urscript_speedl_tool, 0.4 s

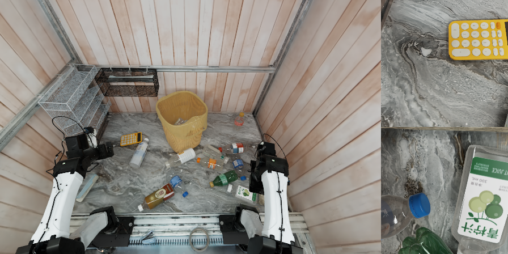R 303 712 278, 14 98 16, -22 19 -96, 92. L -430 657 409, -16 68 72, 98 -1 22, 94. Camera 882, 1 77 64, 100 -1 0

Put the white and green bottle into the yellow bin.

speedl(in_tool([0.007, 0.014, -0.005, -0.04, -0.02, 0.18]), a=5) # right
rq_move(6) # right
speedl(in_tool([0.000, 0.000, 0.000, 0.00, 0.00, 0.00]), a=5) # left
rq_move(1) # left
